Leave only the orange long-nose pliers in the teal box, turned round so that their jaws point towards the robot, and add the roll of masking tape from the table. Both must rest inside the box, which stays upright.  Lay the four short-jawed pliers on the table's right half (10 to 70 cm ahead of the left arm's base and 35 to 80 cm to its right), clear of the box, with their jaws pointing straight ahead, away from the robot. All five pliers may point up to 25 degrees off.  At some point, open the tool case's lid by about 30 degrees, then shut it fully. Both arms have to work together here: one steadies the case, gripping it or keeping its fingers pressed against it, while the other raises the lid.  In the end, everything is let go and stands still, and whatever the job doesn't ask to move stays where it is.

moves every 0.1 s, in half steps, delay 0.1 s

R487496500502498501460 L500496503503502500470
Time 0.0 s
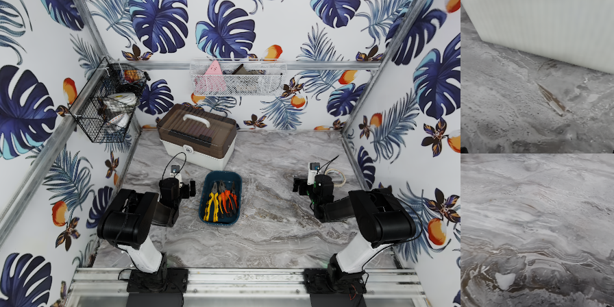C551 R587708385502546589600498499094 L447709382497545589600504501093

R474492499503498500460 L502492507504506498470
R450484499504496501460 L504484511510510498484
R430476498507494501460 L504476517513514498500
R409464498510496503460 L507470522518518497500
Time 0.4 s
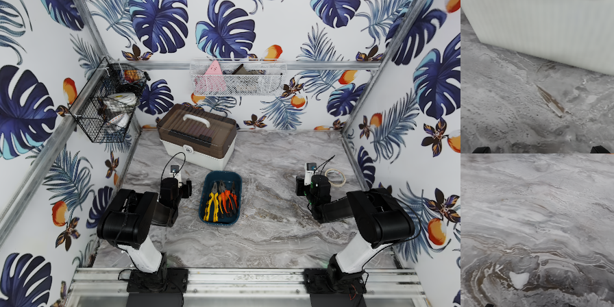C551 R583708385500546589600498501046 L447708382499545589600503500064

R397452501515496505474 L510464525521520497500
R374436505520496507491 L513460527522522496500
R363424509523498510500 L515454529524524497500
R353420508523498510500 L515450531527524497500
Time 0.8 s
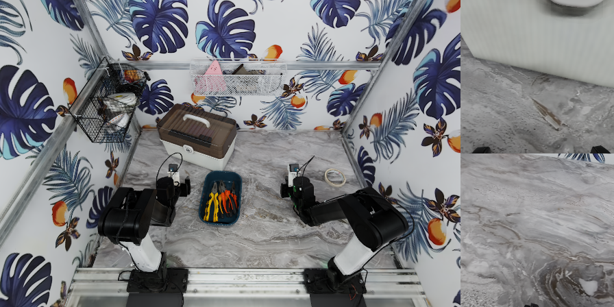C551 R561704383490542590599497512000 L447706385507539592600501492064

R352428507522498508500 L517446533527526497500
R354442504518500507500 L518444534528526498500
R354450501515500505500 L518442534530526496500
R351448501515500505500 L517444533530526496500
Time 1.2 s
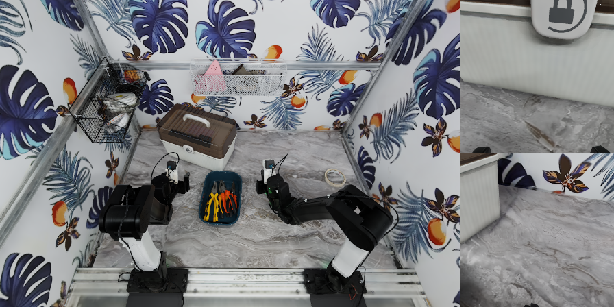C551 R533693383481530593598499520000 L448701388517530594598499482064

R350444503517498504500 L516446530527526497500
R353446502517496504500 L515446529527524497500
R355450499516496503500 L516446527528524498500
R365456503516496500500 L514454523525522498500
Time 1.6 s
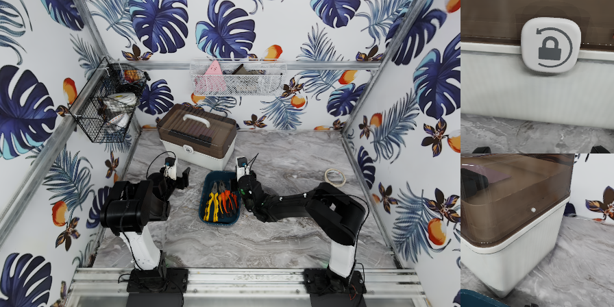C551 R505685383474521594596501526000 L449696392527521594596498472064

R373458507514496499500 L513458519523520498500
R394470519513496498500 L511462515518516500500
R409480529511496496500 L510466513516512500500
R429492536508496497500 L506474511513508500500
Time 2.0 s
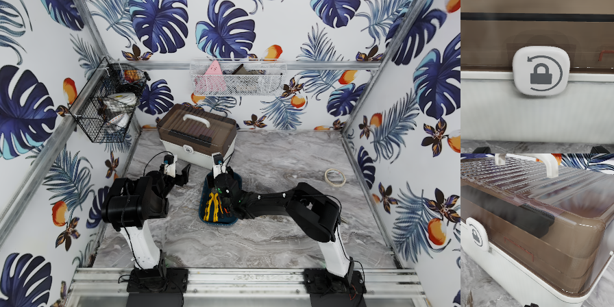C551 R486679384469513594595502531000 L450693394534514593594499465064

R440498536507496495500 L503482508510506501500
R457500529504496495500 L501486508507504501500
R468500522504496495500 L499486507507502501500
R481498513 L499486507507502501500
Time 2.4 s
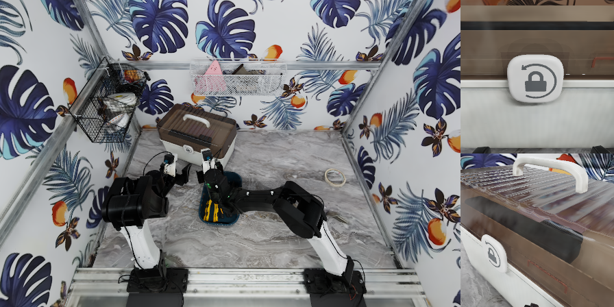C551 R475678389468510594595500532000 L451692395537511592593500463064

R486500507 L499488507
R492500503 L499494504
R492498503 L500496503
R493498505
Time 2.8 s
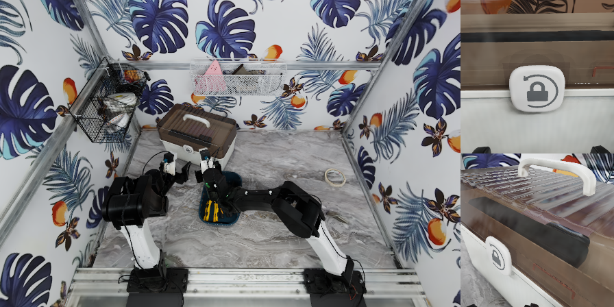C551 R474678390467509594594499533000 L451690396538509592592501462064

R493498505
R495500503
R496502502
hold
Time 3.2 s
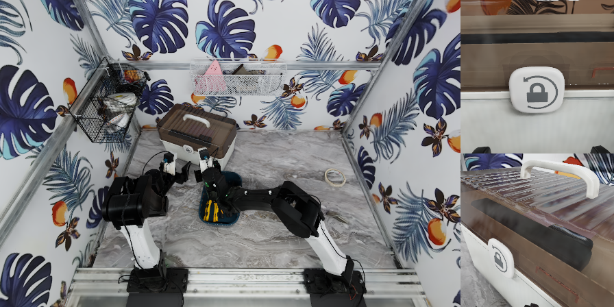C551 R473678390466509594594498534000 L451690396538509592592501462064

hold
hold
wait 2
R503496508 L504498511
R505496515 L509496523
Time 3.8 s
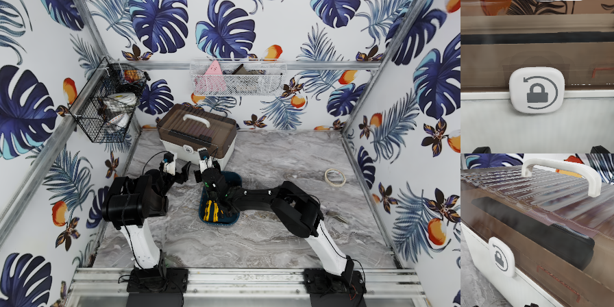C551 R472678390466509594594498534000 L451690396538509592592501462064

R509494523 L516494543
R512496526 L519500551
R513498527 L522506545493500499500
R510500525 L517512536491498498500
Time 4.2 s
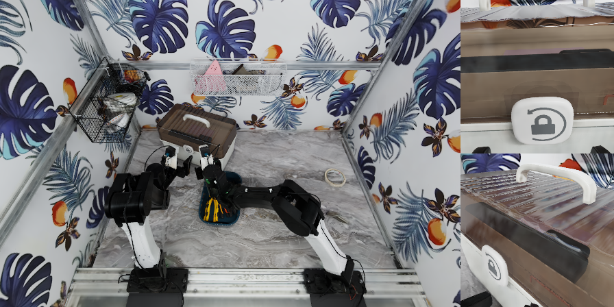C551 R474677393467509594594499534000 L453687403539506592592503461064

R508500525 L511516528490498499500
R508500525 L509518523491498498500
R507500522 L509516521491498498500
R507500519 L511516518493498499500
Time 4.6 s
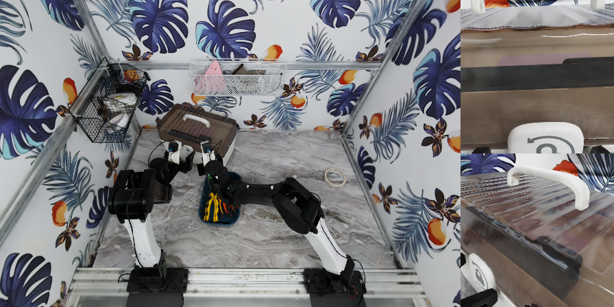C551 R475676397467509594594499534000 L455687408539506592592503461064

R504500511 L509514511493498499500
R500502506 L508512507494498498500
L507512504494498498500
L507512504494498498500
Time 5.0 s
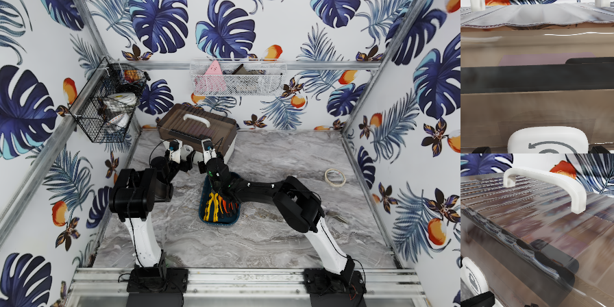C551 R476676399467509594594498534000 L455687409539507592592502461064

L507512504494498498500
L507512504494498498500
L507510504
L503510503
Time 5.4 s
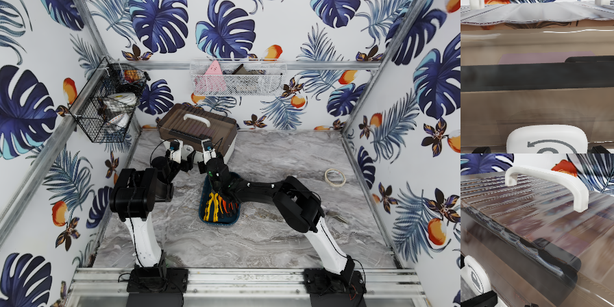C551 R475676399466509594594498534000 L455687409538507592592502462064

L502508501
L500506500
L500504500
hold
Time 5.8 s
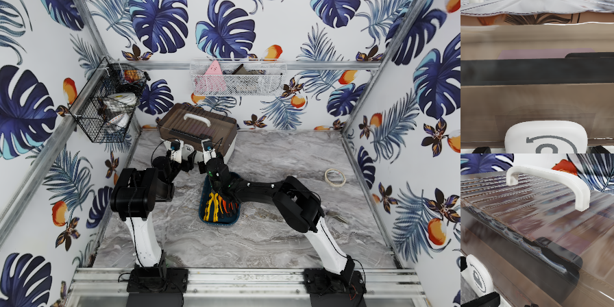C551 R475676399466509594594498534000 L456688409538508592592501462064

hold
hold
L500498500500502500474
L500500500500502500474
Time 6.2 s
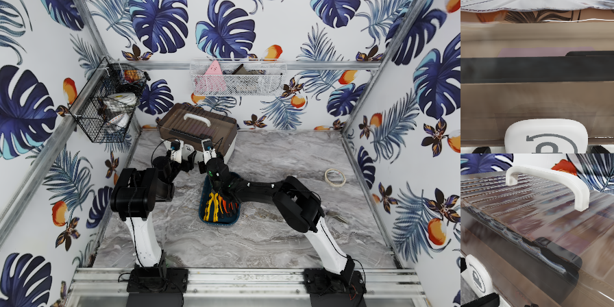C551 R476676399466509594594498534000 L456689410538509592593501462064

L498496499502500501485
L496496499502500501490
L496496499502500501490
L496498499502500501490
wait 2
R502500504 L500498497
R503500508 L500498494
R505500512 L498498493502502501490
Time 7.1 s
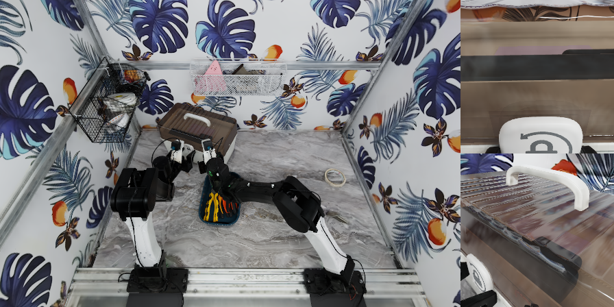C551 R476676399466509594594498534000 L456689409539509592592500461049

R508502515 L496498489502504501490
R507502514 L498498490
R504502511 L498498490
R502500507 L498498490
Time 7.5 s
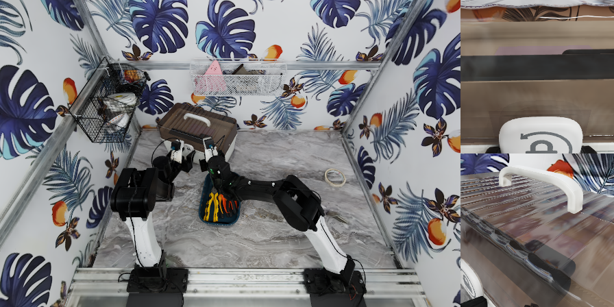C551 R477676402467509594594498534000 L456689409539509592592500461049

R503500505 L498498490
R505500504 L498498490
R506500505 L498498490
R506500505 L499498492
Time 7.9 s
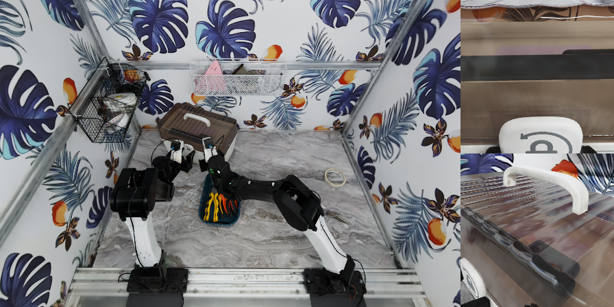C551 R476676402465509593593499536000 L456689409539509592592500461049

R509500505 L501498493
R509500505 L501498493
R509500505 L501498493
R509500505 L501498493
R509500505 L501498493
R507500504 L501498493
R507500504 L501498493
R507500504 L501498493
R507500504 L501498493
R507500504 L501498493
R507500504 L501498493
R506500502 L501498493
R506500502 L501498493
R506500502 L501498493
R506500502 L501498493
R506500502 L501498493
R506496505 L501498493
R508492507 L501498493
R509480511 L501498493
R511468515 L501498493
R513452522 L501498493
R516434530 L501498493
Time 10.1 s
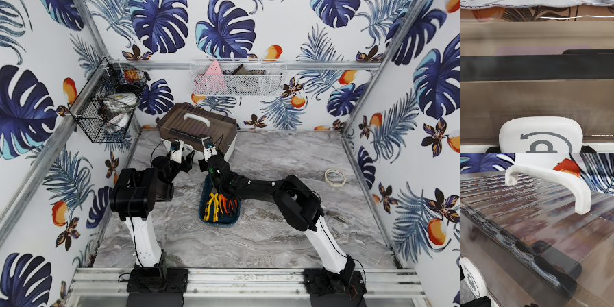C551 R475677402464511593593498536000 L456689409539509591592500460049

R523418538 L501498493
R529404546505502507500 L501498493
R538398551505502507500 L501498493
R544398556506504508500 L501498493
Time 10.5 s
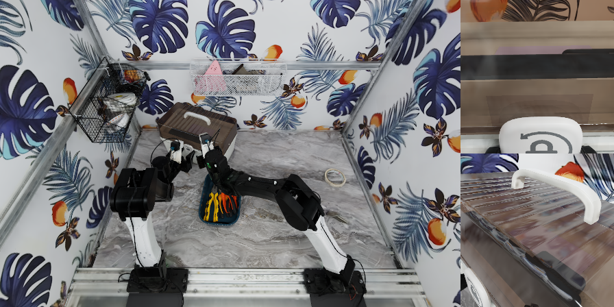C551 R474672403463513592593496537000 L456689409539509591592500460049

R548408557505506507500 L501498493
R546430553502506504500 L501498493
R540466540 L501498493
R530496526492502491500 L501498493
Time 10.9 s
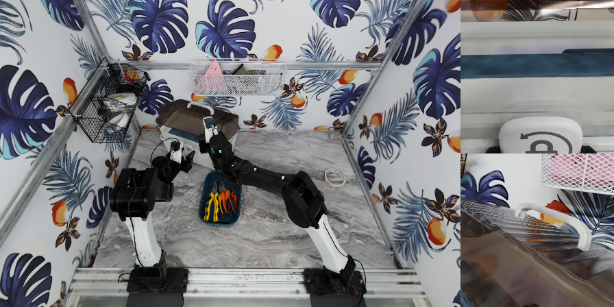C551 R477656411465505593594501535000 L456689409539509591592500460049

R519514514491500489500 L501498493
R512524508489498488500 L501498493
R510526506489498488500 L501498493
R510528506489498488500 L501498493
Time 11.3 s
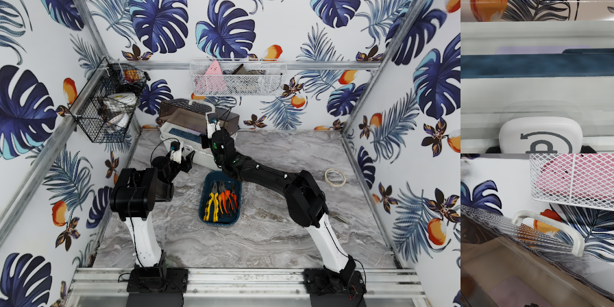C551 R479653413466504594594502534000 L456689409539509591592500460049

R510528506489498488500 L501498493
R510526506491498489500 L501498493
R510526506491498489500 L501498493
R510528506491498489500 L501498493
R510530503491498489500 L501498493
R508534499491498489500 L501498493
R505544491491498489500 L501498493
R502554483491498489500 L501498493
R497570473489498488500 L501498493
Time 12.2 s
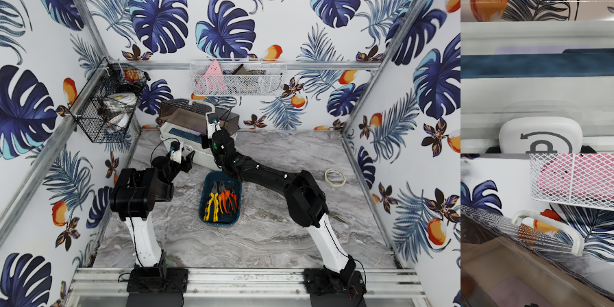C551 R479654412466503594594502534000 L456689409539509591592500460049

R490582465489498488500 L501498493
R490590462489500488500 L501498493
R492594464491500489500 L501498493
R495588472492500491500 L501498493
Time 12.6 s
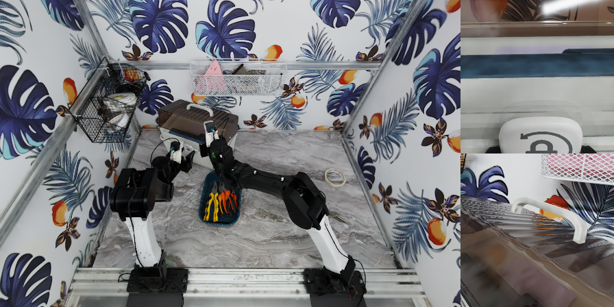C551 R477662407465506593593500535000 L456689409539509591592500460049

R498580477495502496500 L501498493
R502566486 L501498493
R502564489 L501498493
R504552493 L501498493
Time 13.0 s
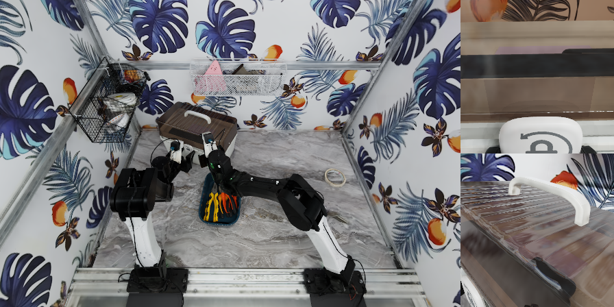C551 R476671403464509593593498537000 L456689409539509591592500460049

R505538497 L501498493
R506522487 L501498493
R507518474 L501498493
R509522453484506491535 L501498493
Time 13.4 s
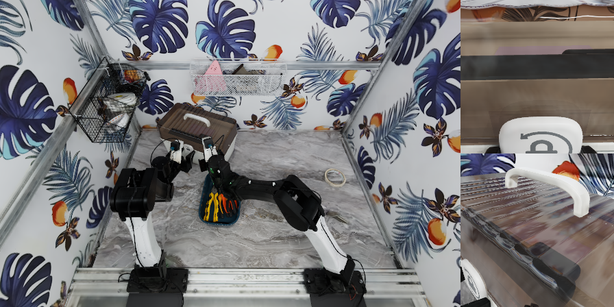C551 R476676401465509593593498536000 L456689409539509591592500460049

R506518431469506481535 L501498493
R511514425458506475524 L501498493
R523510430454508474500 L502498494
R517520417447504473500 L502498494500502500516
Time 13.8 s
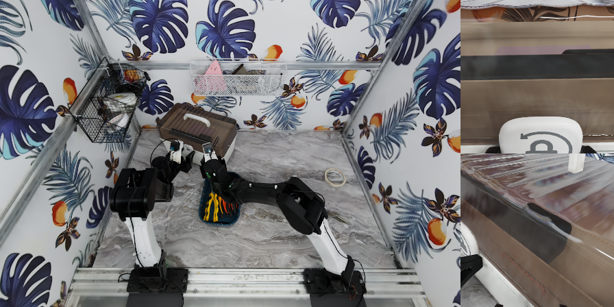C551 R480682396474526593595491529035 L456689409540509591592500460049

R510534406441502470500 L501498496500502500516
R512546397434502467500 L496496486500496500512
R510550384429500466500 L490488481500488500500
R511556380428500467500 L477486462497476500500
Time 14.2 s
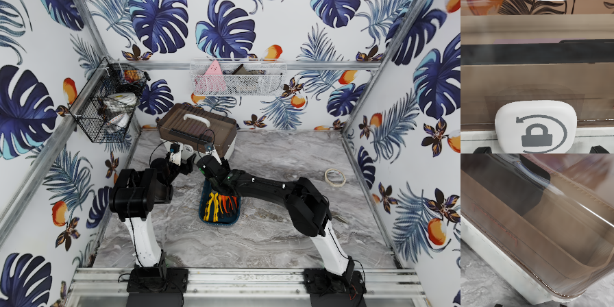C551 R486686391487547587596483523035 L456690407541511591591500459063

R514580380425500464500 L464484450494466500500
R518604381426500463500 L439488442492454501500
R520606382429498463500 L423492439490448499500
R514586388437498469500 L412500440487444500500
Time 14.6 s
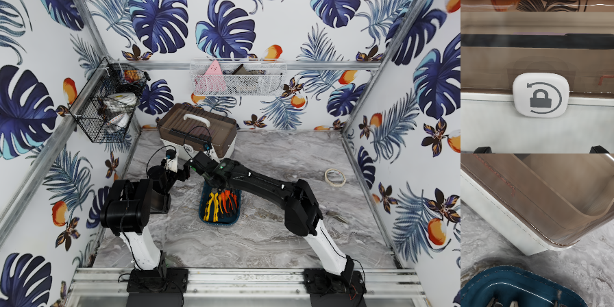C551 R489686383500568573595476522035 L452689397531513594595500469063

R507562397446498477500 L406504443486444498500
R500546408455496485500 L413506454487448497500
R498540416462496489500 L420510461487454497500
R490532426470494492500 L440514472488464495500
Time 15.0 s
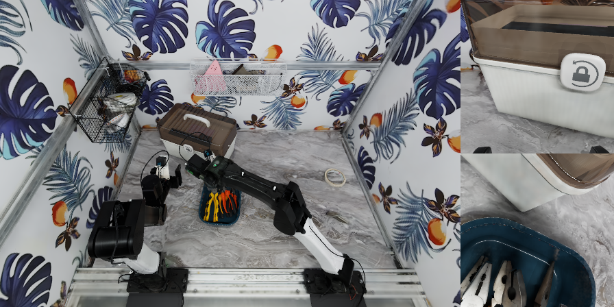C551 R494695376513581557591468525035 L440687386507518598600502493063

R482528435476494498500 L452516479488470495500
R478524439479492500500 L468512491491478495500
R476522442482492503500 L479510497494484495500
R473522445482492503500 L484508500497488495500
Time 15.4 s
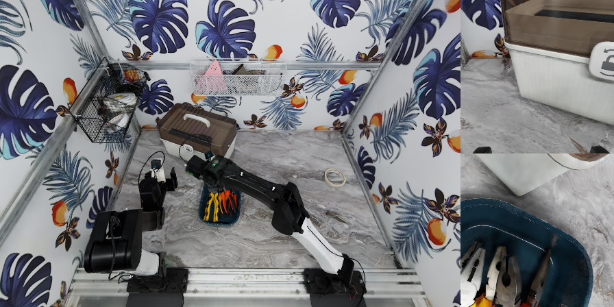C551 R495696374516583554591466525035 L435687383497521598600502503063

R473522445483492504500 L487504502498490496500
R477520454485494503500 L487502502500490494500
R485516469487496502500 L489502504500490494500
R496510486492500501500 L492502503500492494500
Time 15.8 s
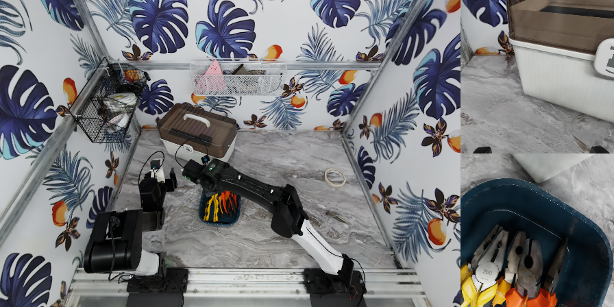C551 R492697368514586550590468530035 L433688382494522597600502506063

R501506498 L495502503
R502500504 L497500503
R500496506
R499494507 L502500504
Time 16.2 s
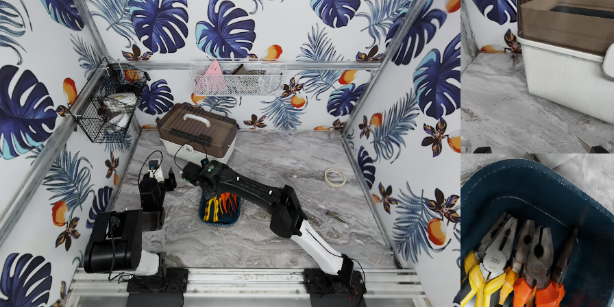C551 R492699366514587547590469531035 L432688382491523597600500509063

R499496504 L502498504
L502498504
L502496504
L502496504
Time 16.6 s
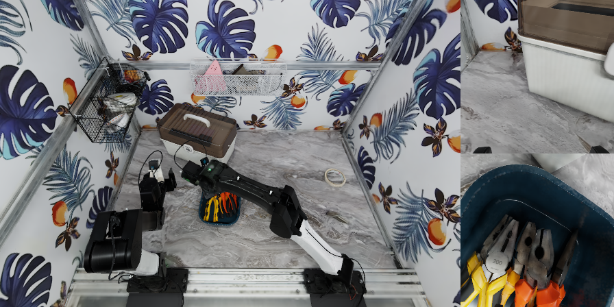C551 R491698366513587547590470531035 L432689382491523597600500509063

L500496503
hold
hold
hold
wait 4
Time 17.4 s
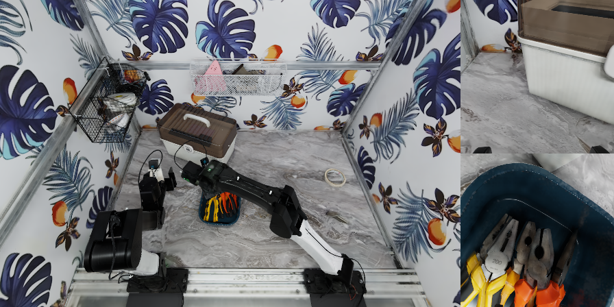C551 R491698366513587547590470531035 L432688382491523597600500509063

hold
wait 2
R505512507
R511524512498504499500
R511532518498506499500
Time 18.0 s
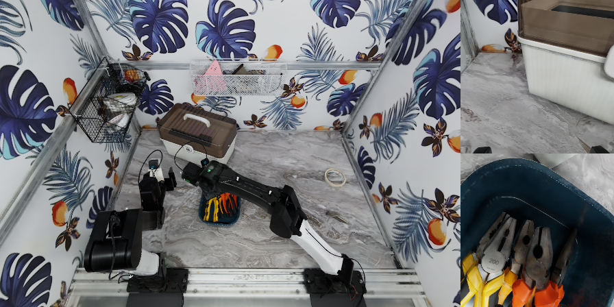C551 R492700366515587546589468531035 L432688382491523597600500509063

R509524526500508503500
R506528526500506503500
R506532521
R500530518
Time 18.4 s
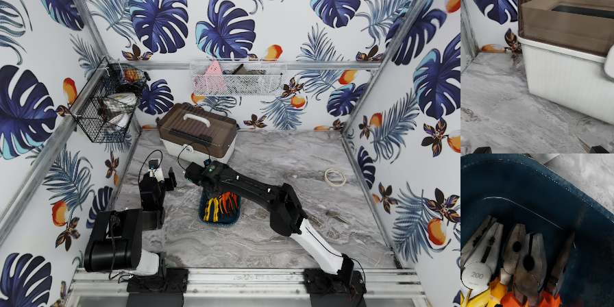C551 R495704369517587545590467529035 L432688382491523597600500509063

R497526516
R497526519
R499526520
R499526520
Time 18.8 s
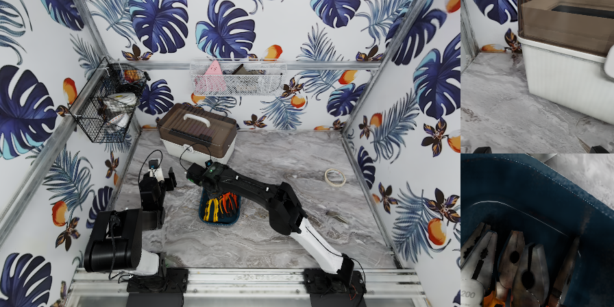C551 R495708370518587545590467527035 L432688382491523597600500509063

R497524519
R497518513
R496512507
R496508505
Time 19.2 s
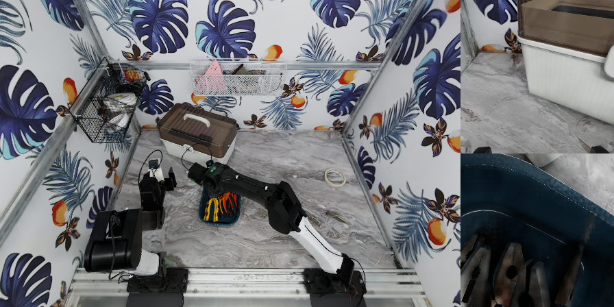C551 R495711372518587546591467527035 L432688382491523597600500509063

R497506503
R497504503
R497504503
R497504503
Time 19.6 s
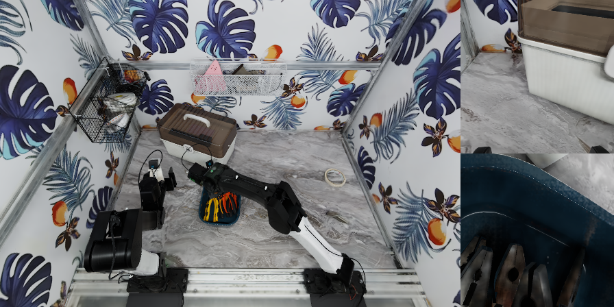C551 R495711373517587546591468527035 L432688382491523597600500509063

R499504502
hold
hold
hold
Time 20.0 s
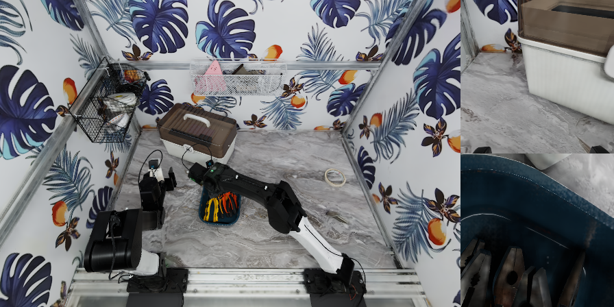C551 R495711373517587546590467528035 L432688382491523597600500509063

hold
R498500499500500500465
R498500499500500500465
R499498502500500500476
